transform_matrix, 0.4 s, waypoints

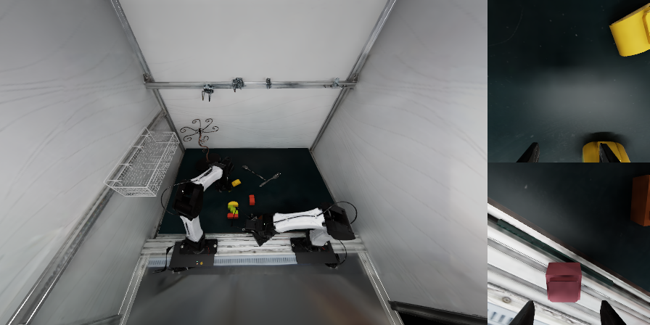R 34 -44 46, 0 0 -100, 54 -84 0, 55. L 310 179 71, 1 -1 -100, 1 -100 1, 53. Camera -133 65 886, 64 -1 -77, -2 -100 0
right matrix: 0.841 0.542 0.000 0.034 0.542 -0.841 0.000 -0.044 0.000 0.000 -1.000 0.046; gripper: 0.055
left matrix: 1.000 0.015 0.012 0.310 0.015 -1.000 -0.007 0.179 0.012 0.007 -1.000 0.071; gripper: 0.053

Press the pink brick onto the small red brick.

right matrix: 0.840 0.542 -0.003 0.035 0.542 -0.840 0.005 -0.040 0.000 -0.006 -1.000 0.018; gripper: 0.056
left matrix: 1.000 0.015 0.013 0.310 0.015 -1.000 -0.007 0.179 0.012 0.007 -1.000 0.071; gripper: 0.054
